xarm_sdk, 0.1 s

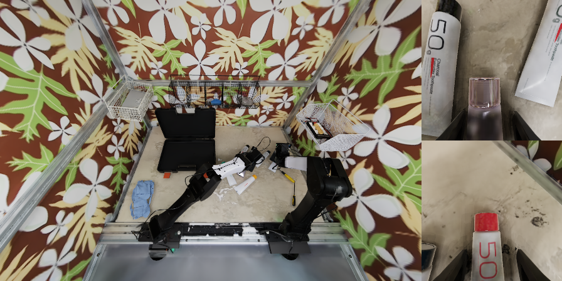R 415 -408 22, 51 -41 -75, -62 -79 1, 55. L 384 -183 16, 49 -28 -82, -53 -85 -2, 55. Camera -45 63 797, 63 0 -78, 0 -100 0
right.set_servo_cartesian([415.4, -408.2, 22.4, 179.1, -41.3, -37.5])
right.set_gripper_position(503)
left.set_servo_cartesian([384.2, -183.1, 16.1, -178.3, -34.4, -33.0])
left.set_gripper_position(504)

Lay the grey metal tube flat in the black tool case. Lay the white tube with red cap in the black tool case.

right.set_servo_cartesian([421.3, -407.5, 14.7, 180.1, -41.2, -37.2])
right.set_gripper_position(506)
left.set_servo_cartesian([388.3, -184.6, 16.3, -179.3, -34.9, -32.4])
left.set_gripper_position(503)
